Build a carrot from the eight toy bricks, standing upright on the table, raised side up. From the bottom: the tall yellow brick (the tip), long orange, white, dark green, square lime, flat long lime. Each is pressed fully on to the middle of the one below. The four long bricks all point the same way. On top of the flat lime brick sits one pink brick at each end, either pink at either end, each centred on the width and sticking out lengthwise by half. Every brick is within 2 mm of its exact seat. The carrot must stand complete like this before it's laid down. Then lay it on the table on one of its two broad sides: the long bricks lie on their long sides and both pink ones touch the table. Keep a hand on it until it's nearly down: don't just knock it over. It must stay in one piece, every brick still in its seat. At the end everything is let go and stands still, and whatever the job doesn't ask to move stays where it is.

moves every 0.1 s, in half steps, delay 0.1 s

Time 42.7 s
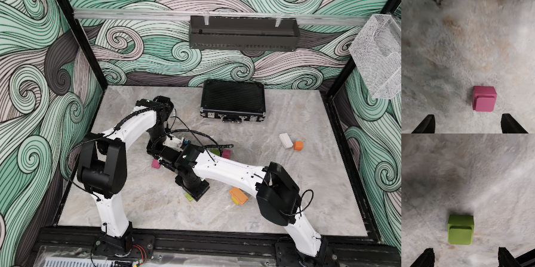C557 R491710322500600499572499430060 L461703361499600496482496402060

R494514499501512498500 L491488511
R497506501501506498500 L491488511
R502506501 L491488509
R502506501 L494488508
R504506500 L498490505
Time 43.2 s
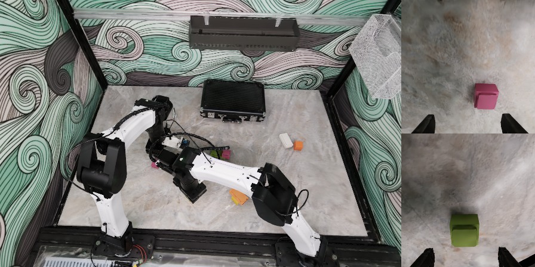C557 R490711322499600499569500427060 L460703361499600497481497402060

R504506500 L500492504
R504504500 L499492502
R504504500 L501494503
L500494500
L500496500
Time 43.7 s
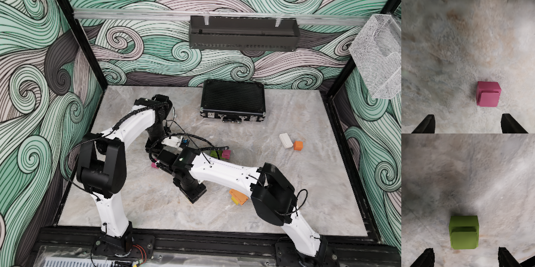C557 R490712322500600499568499427060 L460702362499600498481498402060

L500496500
L500496500
L500496500
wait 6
R498508499
R497518501
R497518501
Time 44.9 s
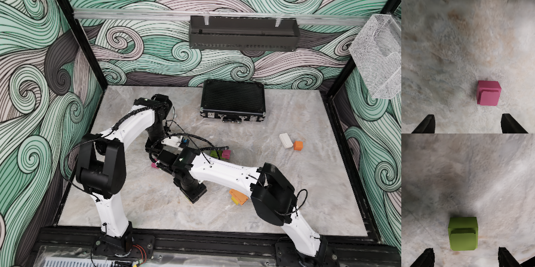C557 R490712322501600499568499427060 L460702362499600499481498402060

R497522501
R496524500
R496526500
R496528500
R496528500
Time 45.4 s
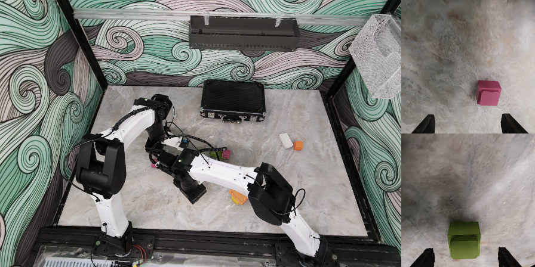C557 R490715322501600499568499427060 L460702362499600499481498402060

R496528500
R496522500
R496518498
R498512499
R499510497
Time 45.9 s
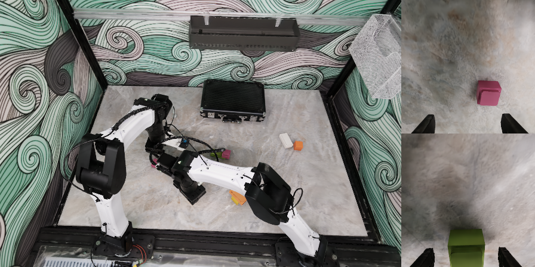C557 R490717323501600499568499427060 L460702362499600499481498402060

R499510497
R499510497
R499506497
R499504497
hold
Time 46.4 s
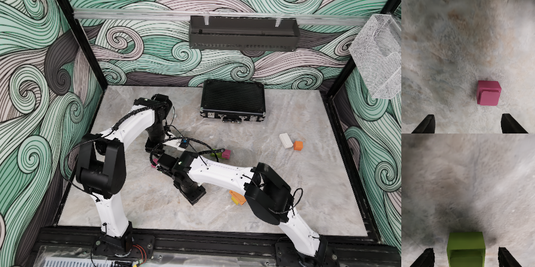C557 R490719322501600499568499427060 L460702362499600499481498402060

hold
hold
hold
hold
R500498500500502500466
R500498500500502500466
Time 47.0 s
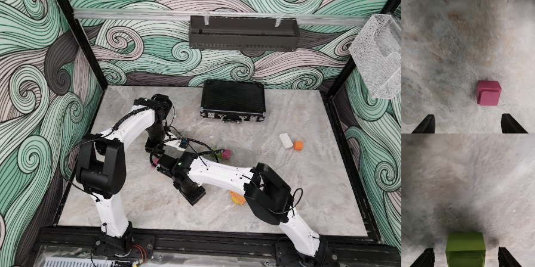C557 R490719322501600499568499427044 L460702362499600499481498402060

R500498500500502500482
R500498500500500500495
R500498500500500500495
hold
R500474500500500500506 L493506490498502499500
R500450500 L488512484498504499500
R512428503 L477528468498510499500
R521412507 L473542457500514500500
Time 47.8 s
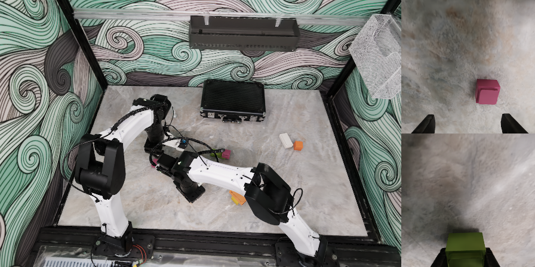C557 R489716322501600499568499426031 L458703360499600498480498402060

R561400516501492503500 L479546464500514500500
R592380525503486503500 L487542481503512499500
R623380539502480505500 L495532498505510498500
R639396542501476503500 L497526501505506498500
R646426536500470500500 L501516503505504498500
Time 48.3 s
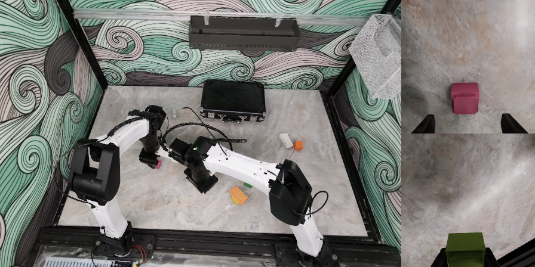C557 R505699328500600500571500429031 L455709354499600496475496403060

R646448532500466500500 L502510501
R645468534500464500500 L501508498
R643478537501464503500 L501508498
R631510536503464503500 L500510496
R615536536506464505500 L500510496
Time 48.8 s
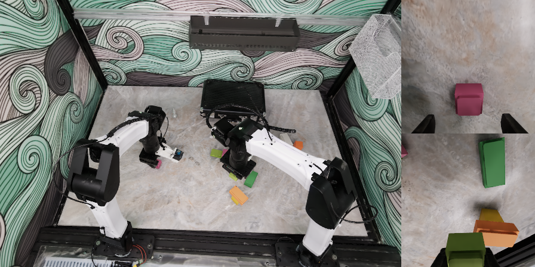C557 R536696334502600496579496439031 L455709355499600498475498403060

R577552530508468506500 L500508496
R541552531511474509500 L501504498
R510540531513480510500
R498532530515486511500
R493518525513492510500
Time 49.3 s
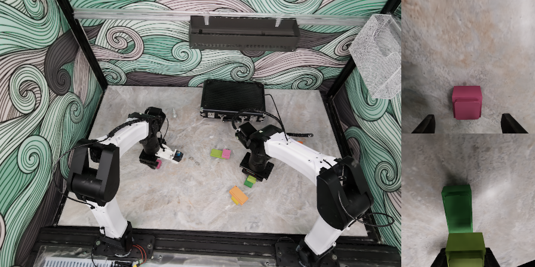C557 R548708336502600495586495449031 L455710355499600499474498403060

R496512520510494507500
R496502518508496506500
R498498514506498505500
R499496513505498504500
R500496509
